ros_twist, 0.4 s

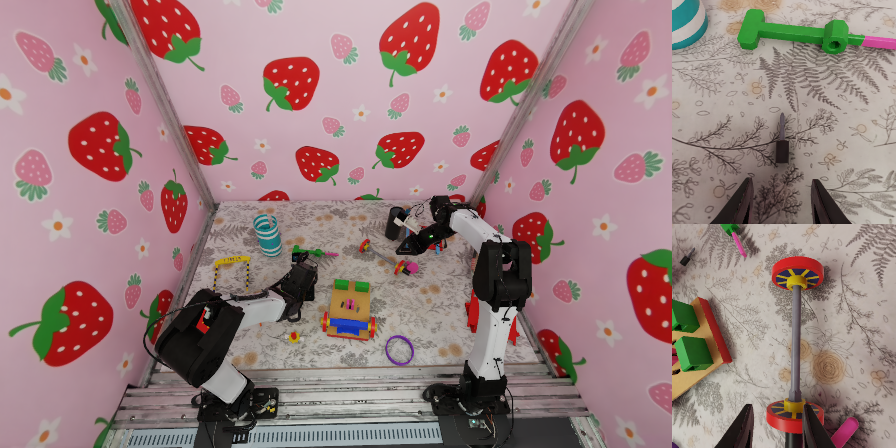R 425 -182 106, 8 64 -76, 72 -57 -40, 34. L 335 163 40, 69 -1 -73, 0 -100 2, 38. Camera -132 66 863, 67 -2 -74, -2 -100 1

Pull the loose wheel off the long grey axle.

right_twist: {linear: {x: 0.007, y: 0.024, z: -0.042}, angular: {x: -0.04, y: 0.01, z: 0.02}}
right_gripper: {position: 0.033}
left_twist: {linear: {x: 0.000, y: 0.000, z: 0.000}, angular: {x: 0.00, y: 0.00, z: 0.00}}
left_gripper: {position: 0.039}
